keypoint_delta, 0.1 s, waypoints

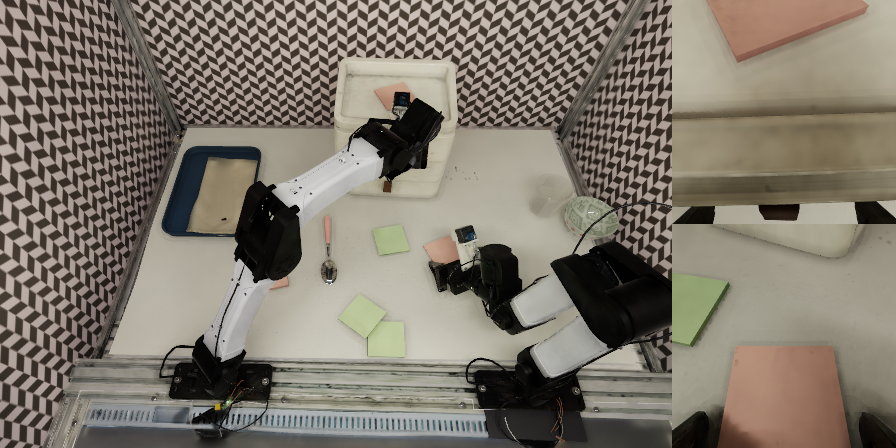R 250 847 478, -31 54 78, 93 0 37, 93. L 114 656 655, 7 64 76, 100 1 -10, 85. Camera 859, -2 82 57, 100 2 0

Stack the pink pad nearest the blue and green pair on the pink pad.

R500499500496502498504502502 L499499511498498501507498502
